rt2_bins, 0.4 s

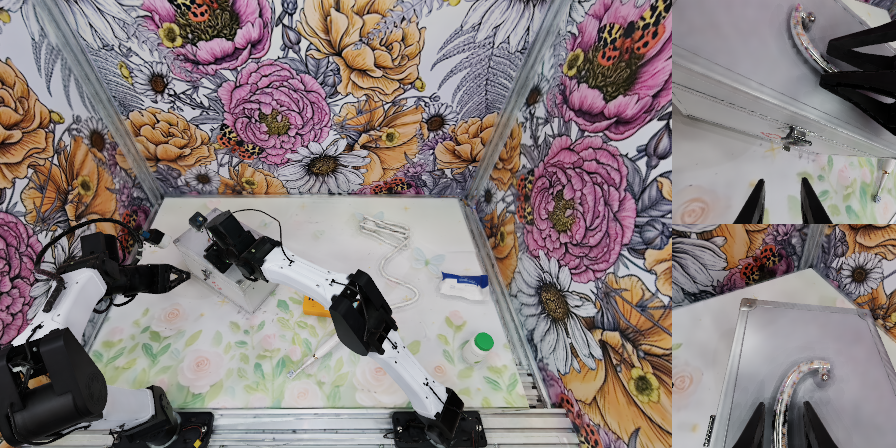R 387 242 176, 52 66 -55, 83 -55 12, 28. L 311 313 155, 50 -54 -68, -30 -84 45, 25. Camera -130 -69 868, 65 -1 -76, 0 -100 1

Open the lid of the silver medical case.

0 128 128 128 129 128 128 255 133 130 135 79 136 155 65
